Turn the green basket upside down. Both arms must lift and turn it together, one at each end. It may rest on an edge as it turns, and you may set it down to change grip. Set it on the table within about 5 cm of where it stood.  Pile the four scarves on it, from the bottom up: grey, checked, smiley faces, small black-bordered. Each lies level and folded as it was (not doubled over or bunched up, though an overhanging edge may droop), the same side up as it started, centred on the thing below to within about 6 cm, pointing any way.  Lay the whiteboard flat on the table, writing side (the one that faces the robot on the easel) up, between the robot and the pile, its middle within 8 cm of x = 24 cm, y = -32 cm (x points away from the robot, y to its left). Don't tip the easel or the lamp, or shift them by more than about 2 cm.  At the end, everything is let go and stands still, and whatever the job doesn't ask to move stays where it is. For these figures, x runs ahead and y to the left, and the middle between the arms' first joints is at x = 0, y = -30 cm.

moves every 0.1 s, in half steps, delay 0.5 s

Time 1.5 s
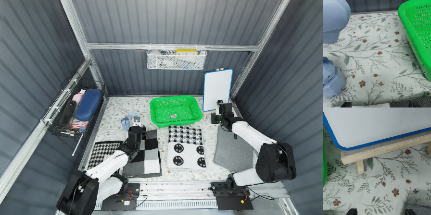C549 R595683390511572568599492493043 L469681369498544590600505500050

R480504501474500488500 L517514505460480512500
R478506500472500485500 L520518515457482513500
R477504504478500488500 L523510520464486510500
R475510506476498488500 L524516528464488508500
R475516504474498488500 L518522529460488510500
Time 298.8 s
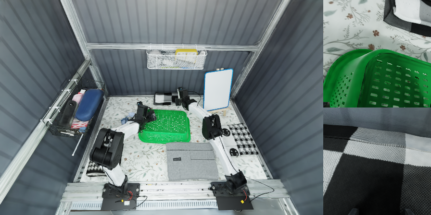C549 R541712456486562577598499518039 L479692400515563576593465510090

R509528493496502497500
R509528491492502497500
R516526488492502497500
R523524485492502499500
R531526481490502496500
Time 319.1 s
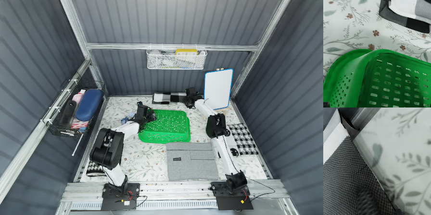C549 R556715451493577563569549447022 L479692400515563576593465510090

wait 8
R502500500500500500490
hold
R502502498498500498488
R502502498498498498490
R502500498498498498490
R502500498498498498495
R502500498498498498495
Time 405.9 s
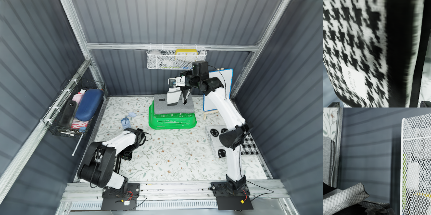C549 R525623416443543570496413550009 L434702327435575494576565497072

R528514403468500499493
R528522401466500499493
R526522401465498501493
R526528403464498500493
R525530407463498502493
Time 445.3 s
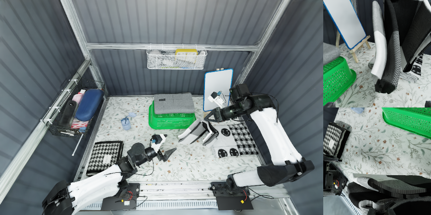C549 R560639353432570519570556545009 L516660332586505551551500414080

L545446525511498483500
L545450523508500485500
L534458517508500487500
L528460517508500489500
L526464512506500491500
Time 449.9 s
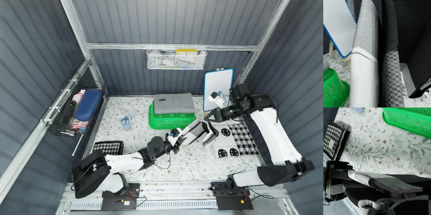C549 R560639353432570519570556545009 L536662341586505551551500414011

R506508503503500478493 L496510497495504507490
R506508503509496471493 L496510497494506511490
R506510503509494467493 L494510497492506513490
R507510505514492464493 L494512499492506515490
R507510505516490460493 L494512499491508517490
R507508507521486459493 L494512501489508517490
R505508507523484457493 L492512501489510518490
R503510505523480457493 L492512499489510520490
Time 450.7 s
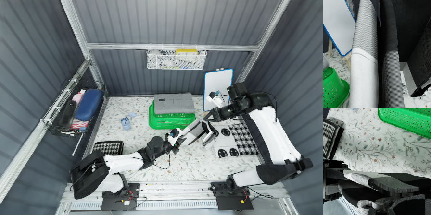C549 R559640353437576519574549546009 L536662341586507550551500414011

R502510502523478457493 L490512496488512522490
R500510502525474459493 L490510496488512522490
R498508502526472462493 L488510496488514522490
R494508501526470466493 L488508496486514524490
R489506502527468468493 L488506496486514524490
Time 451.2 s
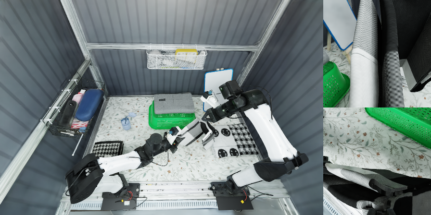C549 R557640354454586523577526558009 L533662342586514548549499413011

R487506504528464474493 L489504494486516524490
R483506505528462478493 L487504492486516524490
R481504505529462484493 L487504490486518524490
R479498503530460491493 L487498490486518524490
R480492501531460497493 L487492490488518522490
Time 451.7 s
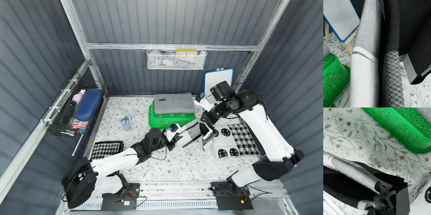C549 R556642354469590530569500572009 L530662344586525544546499411011

R480488501530458501493 L489488490488518522490
R480488501528458504493 L491490493486518522490
R480490501525458506492 L491490494486518522490
R480490501522460512493 L489490494486518522490
R479488503522460516492 L489486490486520522490
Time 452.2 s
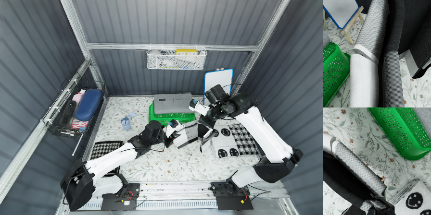C549 R554645354472590534552485584009 L527661345584539539542499409011

R479484503521460520493 L489484490486520522490
R481482503521460522493 L490480488486520522490
R481480503519462521493 L488480488487518520490
R482480501517462523493 L488480488487518520490
R484480499517464523493 L488480488487518520490
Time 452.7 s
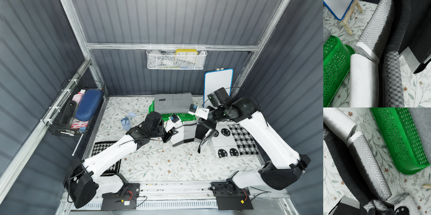C549 R553645353463586536533476591009 L524658348580551532538500407011

R486482498514464525493 L487480490485516520490
R488480496514466525492 L487478490485516520490
R488480496512466524492 L485478490485514518490
R489480494513468522492 L485478490487514518490
R489484494511470522492 L486480488487514518490
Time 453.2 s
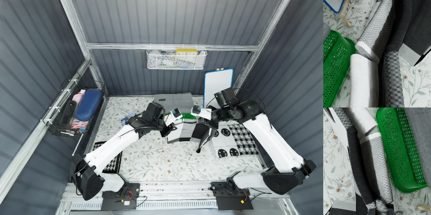C549 R552644355448579533520474595009 L522652350574562526532501405011

R491488494509472522492 L483484489485512520490
R490490496507472521492 L483486491485510520490
R490494496507474519493 L483488491485508518490
R490496498505476519493 L481490491487508518490
R492498499503478517493 L481490491489506517490
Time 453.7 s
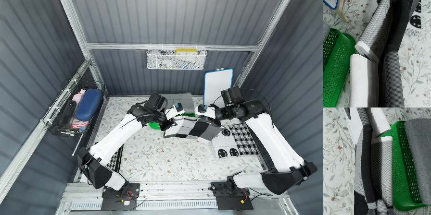C549 R552641355434570528509471595009 L522646352569569519526501403011

R494500499504480515492 L483490493490506515490
R494502497502484512492 L483498493490504513490
R495502495500486510493 L485496494492504511490
R497502495500488510492 L487494494492502511490
R496504497498490510492 L488492498494502509490
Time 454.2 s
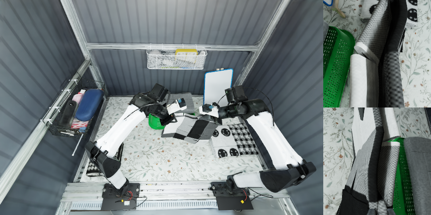C549 R552639356424561522501467594009 L522641353564575514521500402011

R498504498499490508492 L490492500494502509490
R498508498497492506493 L490494498495502505490
R500508498495494503493 L492494499
R501508496495496503493 L492496497
R501506496 L492496497
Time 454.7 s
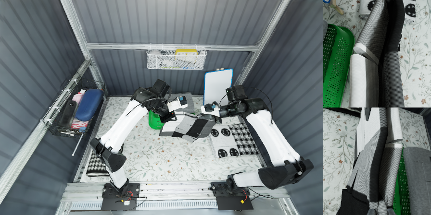C549 R552638357420557519497465594009 L521639354561578512520500402011

R501506494 L492496497
R501506494 L492496497
R501506494 L492496497
R501506494 L493496495
R501508494 L495498495
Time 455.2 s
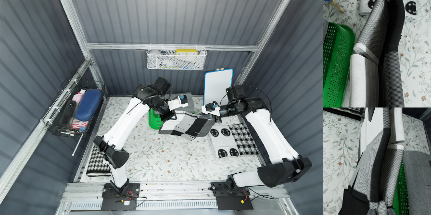C549 R552638358418555517496464593009 L521638355560580511519499402011

R503508496 L495500495
R503510496 L496500497
R502510498
R502508498
R504508501
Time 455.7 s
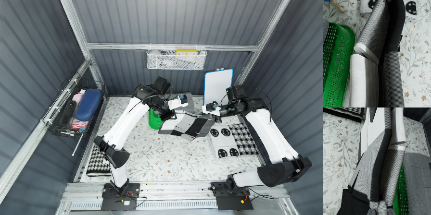C549 R552638358417554516495464593009 L521638355560580511519499402011

R504506501
R504506501
R504506501
R504506501
R504504501
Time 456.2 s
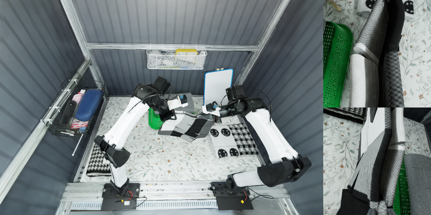C549 R551638357417553515494465594009 L521638354559580509518497402011

R504504501
R504504501
R504504501
R502504500
R502504500
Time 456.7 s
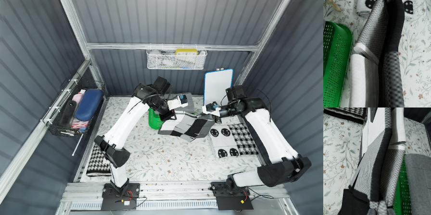C549 R551638357417553515494466594009 L521638354560580509518497402011

R502504500
hold
hold
hold
hold
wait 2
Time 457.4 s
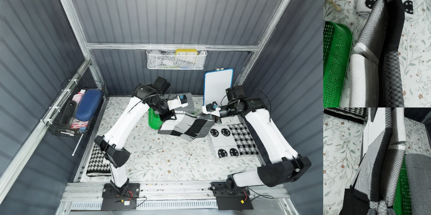C549 R551638357417553515494466594009 L521638354560580509518497402011

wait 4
R501498504502502498492 L500496502506502499490
R501496506505504497493 L499494504510504500490
R498490510511508498493 L497490508518508501490
R496484510517512497493 L494486509522510500490
R493478509523514498493 L492480511531512499490
R491470509527516498493 L488474510537514498490
R486466510529516498493 L484466510541516496490
R484460512530514501493 L482460511543516497490
R486460512530514501493 L484460514545516495490
R488464514530514501493 L485464516545516495490
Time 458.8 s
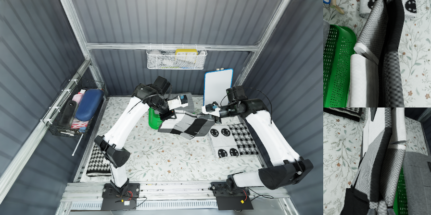C549 R552638357419554521498461592009 L521638356559579512514505401011

R486466512531514499493 L485464516545516495490
R486464512533514499493 L485462518547514495490
R488464514533516499493 L485460518547514495490
R490462515532516501493 L487458518548514493490
R490462515532514501493 L489456520550512494490
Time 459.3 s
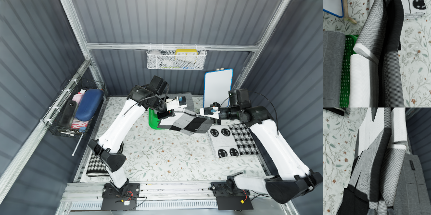C549 R549633357422551536503446584009 L519634358562575522503526403011

R490462515533514499493 L489456520550512494490
R490462515533514499493 L489456520550512492490
R490462515535514499493 L489454520552512492490
R490462515535514499493 L491452521552512492491
R492460515535514499493 L493450521552512490490
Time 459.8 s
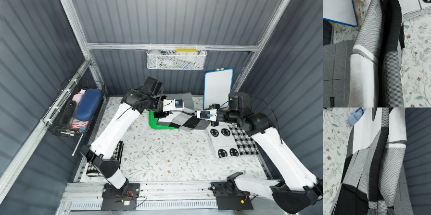C549 R547630356426547548506434575009 L516631360566569531496544410011

R494456515536512500492 L493448521553512488491
R494456515536512500493 L495448519553512488490
R492456513538510500493 L495444519554512488491
R492454513538510500493 L495442519554512488491
R492452513538510500493 L495440519555512486490
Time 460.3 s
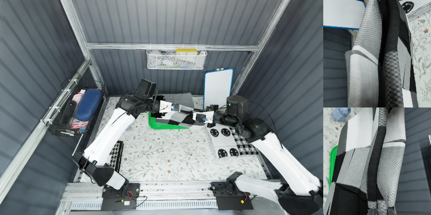C549 R544628357430540560508422562009 L514628362569559541489565425011

R492450515539510498493 L495438519557512487491
R492450513539510498493 L495438517557512487490
R492450513540510500493 L496436515559512487491
R492450513540508500493 L494436515559512485491
R492450511540508500493 L494436513559512485491
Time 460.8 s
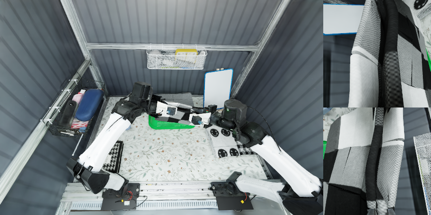C549 R541626358434531568509413549009 L511626365573548548486580441011

R492448511538506500493 L494434513559510485491
R490450511538506502493 L494434511557510487491
R493454509534506501493 L494440509551508488490
R491460507530504503493 L493446507544506489491
R493464505522502503493 L493454503536504490490
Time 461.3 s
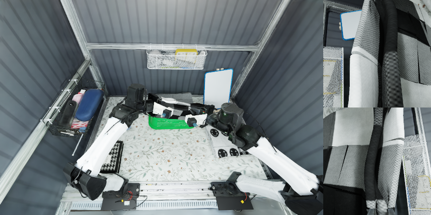C549 R539624360438522575507406534009 L509624368578535553486591461010

R491468503518500503493 L494460501530502491491
R494468501514500504492 L496460499526500492490
R494470501514500504493 L496460499522500491491
R494472501512500504493 L496462499520500491490
R494472501512500504493 L496464499520500491491
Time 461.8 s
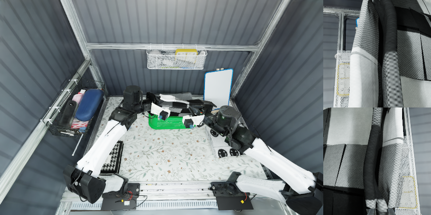C549 R537623362440514578505402522009 L508622371581524554487597478011

R494474501512500504493 L496464499519500493490
R494476501510500504493 L496466497517498493491
R496478499507500505493 L496468497515498492490
R498484500505500505493 L498474500513500494491
R500490500 L502480500509500495491
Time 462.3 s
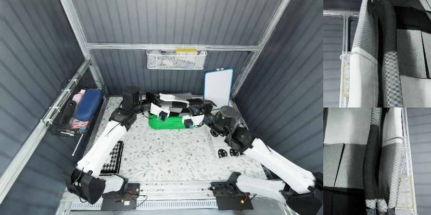C549 R537622362440513579505402520009 L508621371581521554487597481010

R500494500 L502486502505500497491
L502494500
hold
hold
hold
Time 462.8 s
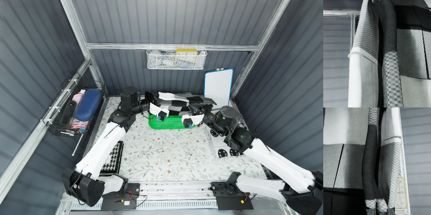C549 R537619362440508579507401515009 L507617371581515556490599488010

hold
hold
hold
hold
hold
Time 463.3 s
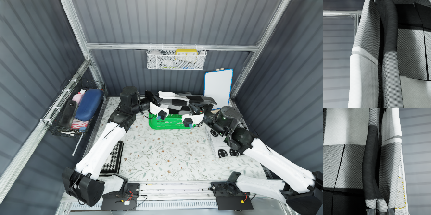C549 R537619362440507579507401515009 L507617371581514556491599489010

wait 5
R500502502 L502500500
R497500504 L501500504502502500491
R497500508500498498493 L501500508
R496500515 L501500516
R495496521504496499493 L500500524504502499491
R493496533506496499493 L500500538505504497491
R492492539508496501493 L499498546507504495491
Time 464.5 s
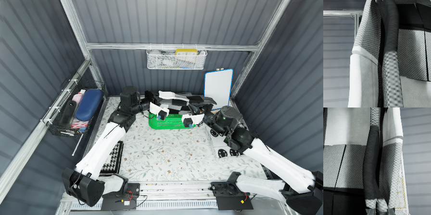C549 R537619362440508579507401515009 L507616371581514556491599489010

R490488549510496502493 L497496556509504495491
R489486555512494500493 L498490561511504494491
R490484563514494500493 L498486566511506494491
R490484565514494500493 L497486570511506494491
R489484567514494500493 L497488572511506494491
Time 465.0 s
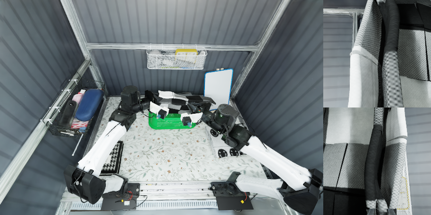C549 R536622367441510580505401516009 L507619375581515556491599487010

R489486569514494500493 L496492574511506494491
R489488571514496500493 L496494574509506493491
R489490571512496500493 L496494574509506493491
R491492571512494500493 L496498574509504495491
R491490571512494498493 L496498574509504495491
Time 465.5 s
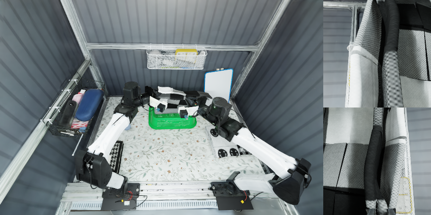C549 R535624380441510580503401515009 L506622389581512557493599489010

R491494571512494498493 L496500574507506495491
R491496571512494498493 L496504576507506495491
R491498571512494498493 L496508576505506495491
R493502572511494498493 L496510576505504497491
R493502572511492498493 L496510574505504497491
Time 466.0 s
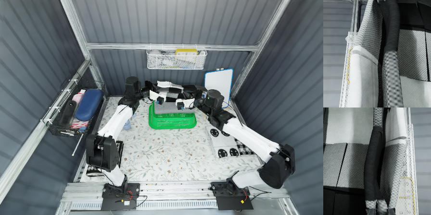C549 R534626395443510581501401513009 L505624403582509557496600491010

R493504572509492497493 L496512574505504497491
R491504569509492497492 L495514572505504497491
R492506565509492497493 L495516570
R493504545508492499493 L494514550
R494504540506492499492 L495514542
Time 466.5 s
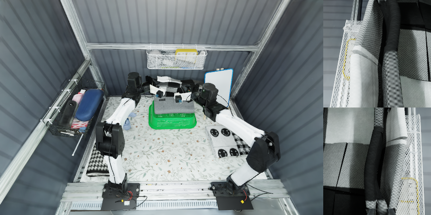C549 R533628409444509582499401511009 L504627419582506556498600493010

R494502536506492499493 L496514538498502498491
R494502538506492499493 L496514538
R495510534505492497493 L496522536
R493514529505492497493 L497526532494504499491
R492512525504492499492 L495526530494504499491
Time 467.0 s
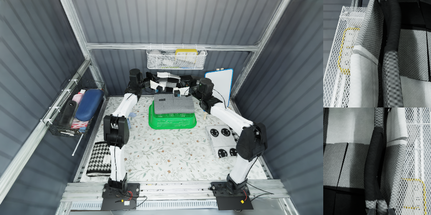C549 R533630421444508582498400509009 L504628430583503556499600496010

R493510521502492498492 L496524524494502499491
R493510521502492498493 L494524523494502499491
R495510521502492498493 L496522524
R495510517502492498492 L497522520
R496512515502492498493 L497526518494502501491
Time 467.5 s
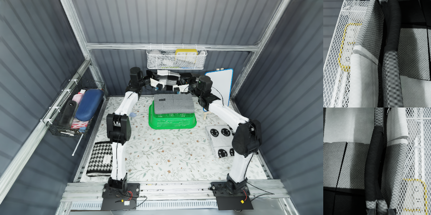C549 R533630427444507583498400507009 L504628436583500556501600499010

R494514513502492498492 L497526516494502501491
R494514511502492498492 L496524514494502501491
R494512509502492498492 L496526512494502501491
R495510507502492498493 L496524510494502501491
R495510507502494498492 L496524510494502501491
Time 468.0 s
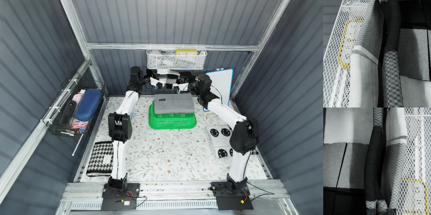C549 R533630429444506583498400506009 L504628438583499556501600500010

R495510507502494498492 L496524510494502501491
R495508505502494498493 L496522510494502501491
R495504503 L497516506
R496496501 L500506502
R498490500
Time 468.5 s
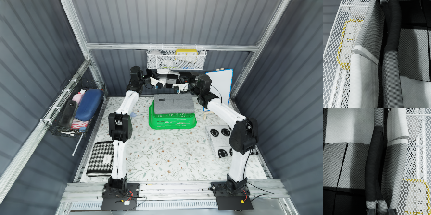C549 R533630430444506583498400506009 L504628439583499556502600500010

R500490500 L500496498
R500492498 L502498498
R500496500
hold
hold
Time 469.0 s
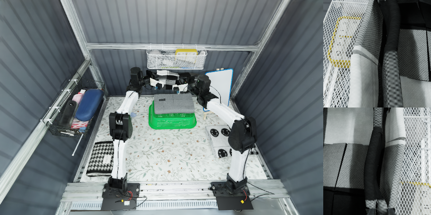C549 R532632431442507581497400506009 L503631440583501556501600497010

hold
hold
hold
hold
hold
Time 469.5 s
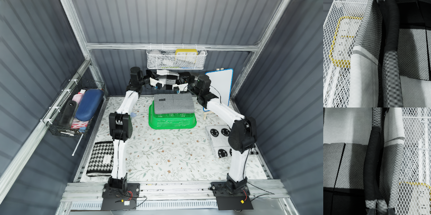C549 R532631431442506581497400505009 L503631440583500556501600498010

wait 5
R500500500 L500502500
R500502500 L502504500
R499508504 L501512504
R499514508 L501518508
R500522514 L502526514
R499530518 L501532518
R499530522 L500536524
R499524522 L500528526498500500491
R499512522 L500514524
R500504522 L499506522
R499500516 L499502516
R498502512 L498504514500500500491
R499506506 L497510508
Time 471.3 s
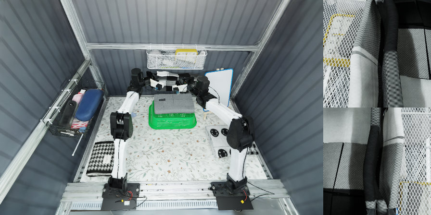C549 R532637434443507582496400507009 L503636444583502556501600496010

R498510502498498502492 L498514502
R499518494493498503492 L497522495494500501491
R498526488491498503492 L498530489489500502491
R498536475487498504492 L498534475485500504491
R498538463483498505492 L498520463483500503490
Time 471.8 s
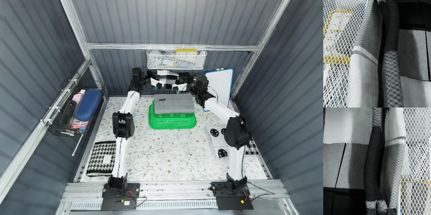C549 R532636437443505582497400505009 L504635446583500556501600499010

R497520453483500507492 L498504451483500503491
R501496443484500510492 L499488445485500504491
R504482438484502512492 L497478441485498504491
R506488438480504509492 L500478437483498503491
R506496438478504509492 L500488437479498505491
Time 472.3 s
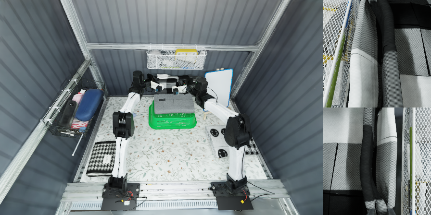C549 R533644437443511581496401510009 L504645446583506555500599490010

R506506438474504508492 L500500439475498504491
R506514438472504510492 L500510439473498506491
R506516438472502510492 L498514437472498508491
R504516436470502509492 L498514437470498507491
R504514436470502511492 L498514435470498507491
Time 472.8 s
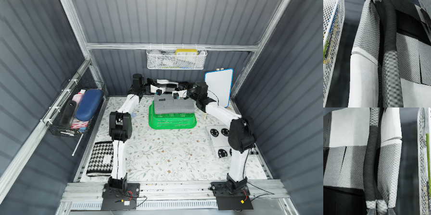C549 R532648429442518579498402521009 L503649438583515554498597476010

R504512436470502511492 L496514435472498510491
R504512436470500513492 L497516433470498509491
R504514436470500513492 L496518435472498512490
R504516436471500514492 L497524433472498512490
R504520436471500514492 L497528433472498512491
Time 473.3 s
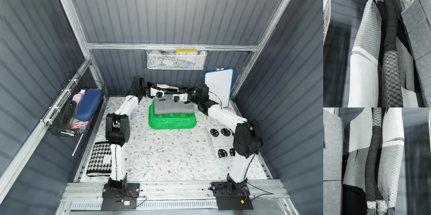C549 R533652419441528576501407536009 L503653428582527551496591460010

R504522438471498514492 L494530434471498514490
R502518450476498510492 L494524448478498511490
R503518454478498511492 L493524452480498511490
R501518456478498509492 L493526454482498511490
R503520454480498509492 L495524455482500511490
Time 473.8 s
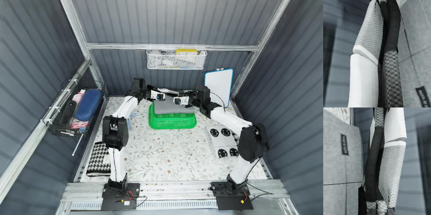C549 R533654412439534572506412547009 L504655420580536548493585448011

R501512458483498507492 L494520459484500510490
R502512460485498508492 L496516461487500508490
R502510462485498506492 L494514463489500508490
R503514458485498506492 L496514461489500508490
R500512460485496506492 L496508463491502507490
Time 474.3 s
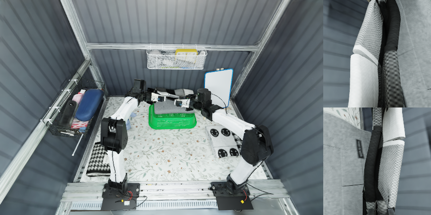C549 R533657406437538568510418556009 L504658413577545545490579439011

R502512462487498506492 L495506467493502505490
R501508468489498504492 L495504471495502503490
R501508470489498504492 L494504473495502503490
R500504474491498503492 L494502477
R500504474491498503492 L496500477
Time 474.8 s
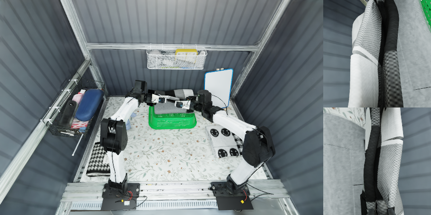C549 R534659404437540566511420559009 L504660411576549543488575435011

R500504474491498503492 L496500477
R502504474491498503492 L495500481
R501504478491500503492 L498498486
R502506486494500501492 L499502492
R501508492 L498506498
